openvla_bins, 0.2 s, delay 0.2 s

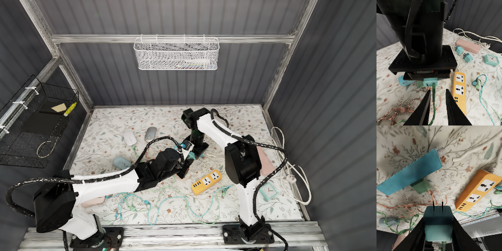R 26 140 879, -10 73 68, 76 50 -42, 41. L 3 147 801, 61 -14 78, 72 52 -46, 28. Camera 885, 0 -63 -78

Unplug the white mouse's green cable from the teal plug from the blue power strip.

128 128 128 128 128 128 0 128 128 127 128 128 128 72
